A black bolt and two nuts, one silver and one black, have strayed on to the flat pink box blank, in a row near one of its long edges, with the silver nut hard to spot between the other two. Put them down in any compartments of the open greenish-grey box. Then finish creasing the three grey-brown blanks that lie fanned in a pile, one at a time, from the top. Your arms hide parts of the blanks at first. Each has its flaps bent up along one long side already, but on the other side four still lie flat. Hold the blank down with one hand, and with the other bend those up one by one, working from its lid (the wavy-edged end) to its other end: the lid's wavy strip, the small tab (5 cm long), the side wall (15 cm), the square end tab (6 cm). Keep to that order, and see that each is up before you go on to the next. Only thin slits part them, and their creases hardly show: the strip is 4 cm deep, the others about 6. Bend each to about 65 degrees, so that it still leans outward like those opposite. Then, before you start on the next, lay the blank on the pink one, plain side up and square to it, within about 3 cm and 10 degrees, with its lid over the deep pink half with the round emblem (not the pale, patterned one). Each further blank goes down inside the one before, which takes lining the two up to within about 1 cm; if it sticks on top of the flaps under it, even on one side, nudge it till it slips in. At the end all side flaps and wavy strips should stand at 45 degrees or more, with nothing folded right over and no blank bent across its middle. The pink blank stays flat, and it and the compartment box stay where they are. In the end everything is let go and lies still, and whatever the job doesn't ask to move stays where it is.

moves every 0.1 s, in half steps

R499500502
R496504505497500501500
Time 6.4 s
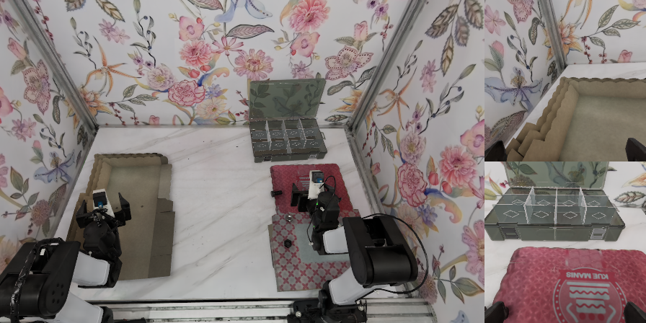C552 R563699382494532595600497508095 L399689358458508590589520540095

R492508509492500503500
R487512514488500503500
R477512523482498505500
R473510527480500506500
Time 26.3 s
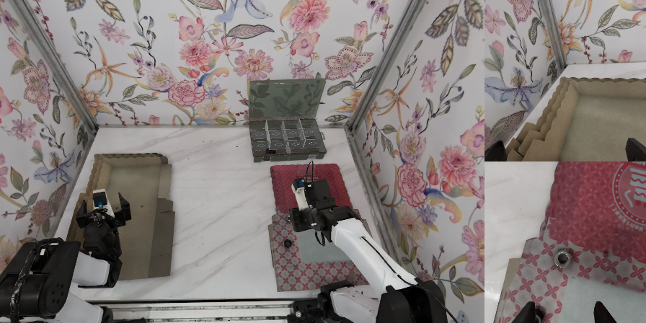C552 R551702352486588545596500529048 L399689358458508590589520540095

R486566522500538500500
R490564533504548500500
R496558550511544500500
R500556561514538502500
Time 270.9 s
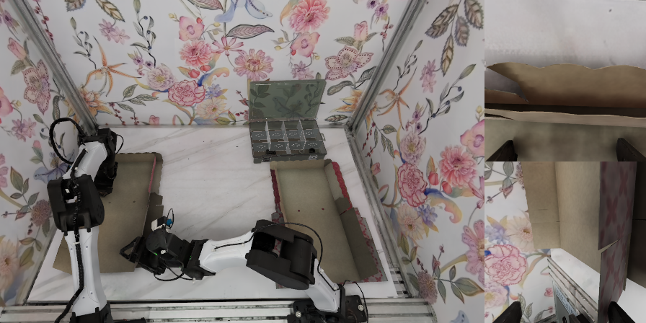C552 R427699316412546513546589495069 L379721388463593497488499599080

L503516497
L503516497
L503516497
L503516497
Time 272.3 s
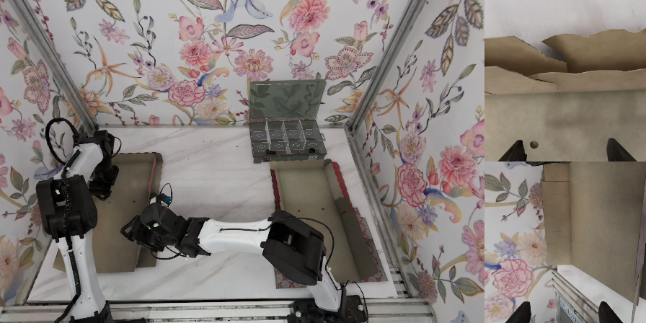C552 R428686328416551519552586499055 L384717380471596496498504600065

R531538568519512441494 L501394522545554506494
R535562570519514436494 L502404525545556506494
R538568569518514434495 L501406522545556506494
R542562568520514434500 L498404521545554506494
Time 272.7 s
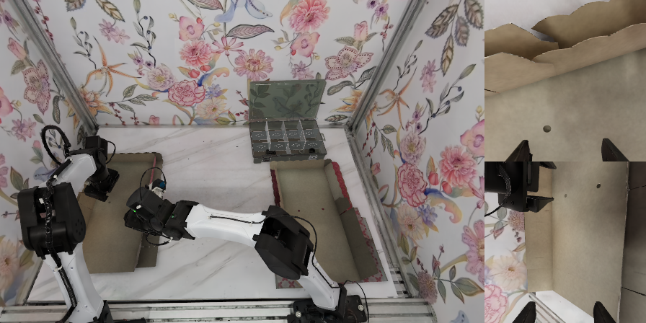C552 R427687341431566530570571504047 L388713376477596515525491596056

R543550571519514436500 L498398521547554507494
R545544572521516437500 L499398522547556507494
R547544568521516437500 L501400518547556507494
R550548565520516434500 L503400519546556509495
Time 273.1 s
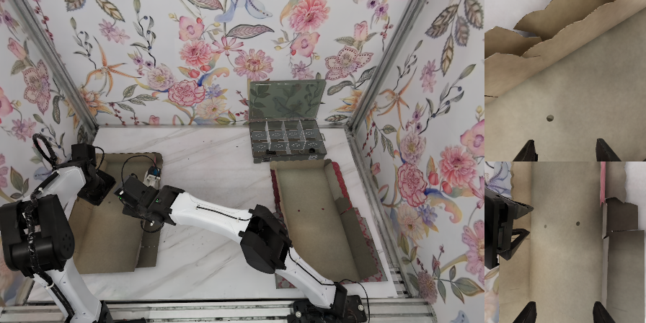C552 R426689353448574542584555507046 L389709373487594532546478586047

R552556542512512446500 L504400517546556509500
R555564519506508457500 L506400516546556509500
R558558501500506465500 L506400511546556509500
R542538499501504477500 L507402509546558509500
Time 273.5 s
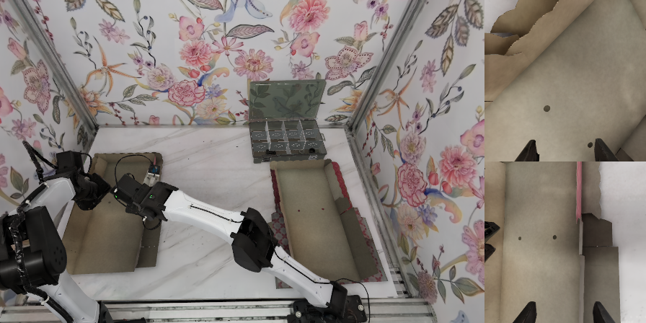C552 R429694357460579546591542506046 L390706370499590544564466570046

R533524499501504483500 L509402508548558510500
R529518499502504486500 L512404507548558510500
R523508501502504490500 L514404504548558510500
R523506501502504490500 L514404504548558510500
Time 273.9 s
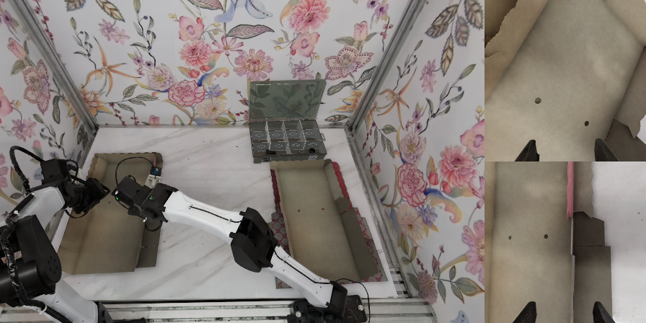C552 R430697357463581546592539506046 L391703368512584552575458551046

R520504500501504492500 L514406504548558510500
R515494500 L514412502548558510500
R509488500 L513430499544550510500
R505486498 L512446497537542510500
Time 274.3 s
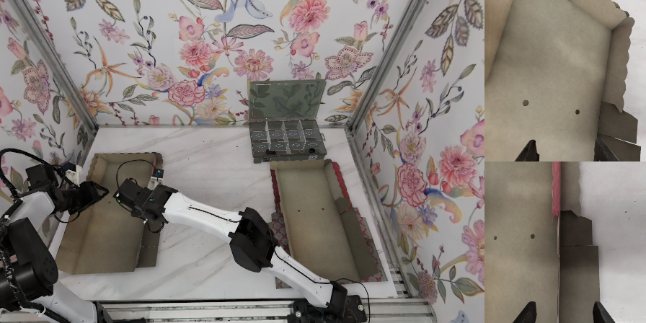C552 R433700357468582547594534505046 L392700366529576559583450524046

R501480498 L511452500530530511500
R498480499 L505456509528520512500
R496484498 L500462511523512512500
R496492498 L494468513521508511500
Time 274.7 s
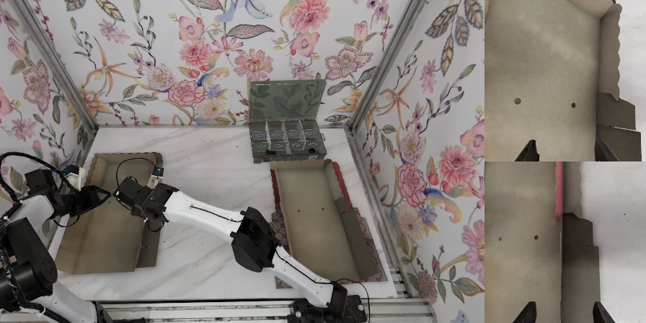C552 R433697357467582547594535505046 L394701365534573559584448515046

L492468514519506511500
L488470517519504511500
L489474515519504511500
L489470515519504511500
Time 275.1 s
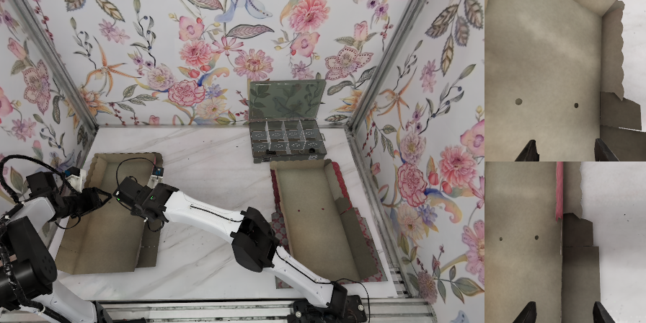C552 R433697357467582547594535505046 L394703365535572560584448514046

L489464515517504512500
L488456517519504512500
L490454518519504512500
L490454518517504512500
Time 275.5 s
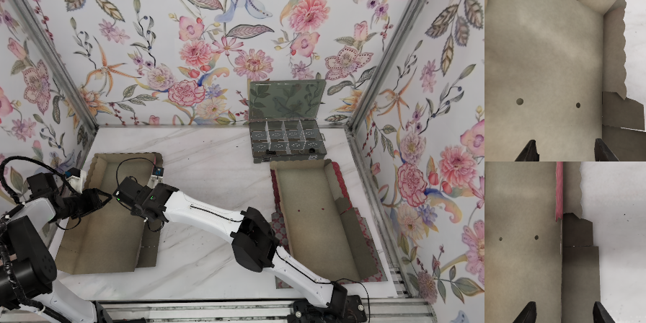C552 R433697357467582547594535505046 L394704365534572560585448513046

L490454518517504512500
L491456516516504509500
L492458514516502509500
L493462512512502507500
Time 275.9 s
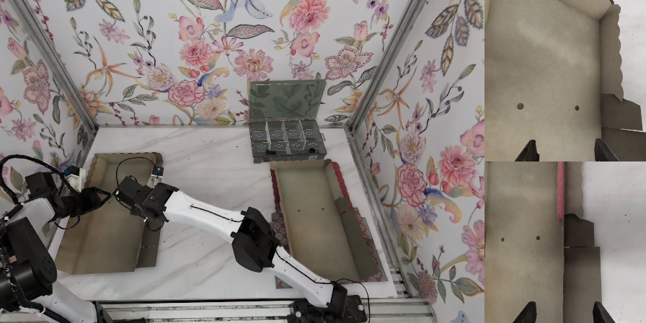C552 R433696357466581548593536505046 L393701366533571563586450510046

R500506500 L493472510509500504500
R500506500 L497486507
R500506500 L500500500
R500506500 L501504498
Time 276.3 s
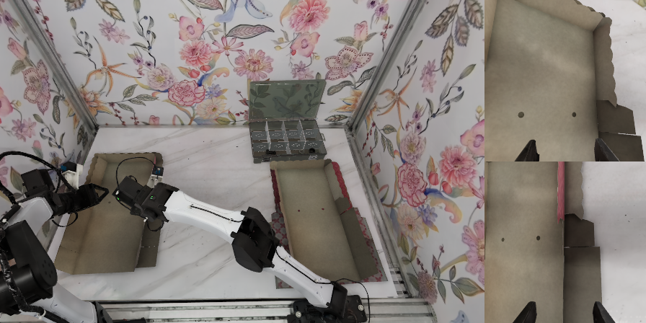C552 R433696357466581548593536505046 L393698367532569565587452508046

R500506500 L501504498
R500504500 L501504498
R500506500 L501504498
R500504500 L501504498
R501504498 L501506498
R501504498 L501504498
R500504500 L501504498
R500504500 L501504498
R491526507 L501504498
R480546515 L501504498
R473560517 L501504498
R473566517 L501504498
R477560512 L501504498
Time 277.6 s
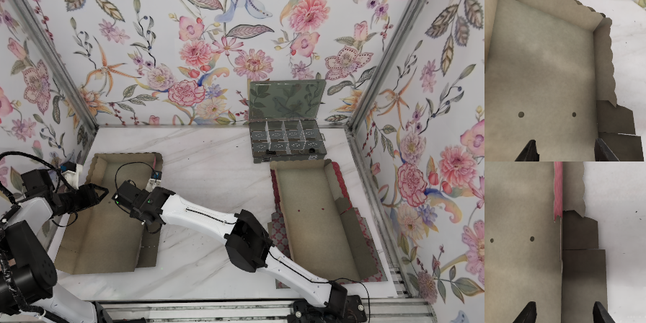C552 R430705358468582547594534505046 L393698367532569565587452508046

R476544509 L501504498
R479522508500500504495 L501504498
R484508506500500504495 L501504498
R489504504500500504494 L501504498
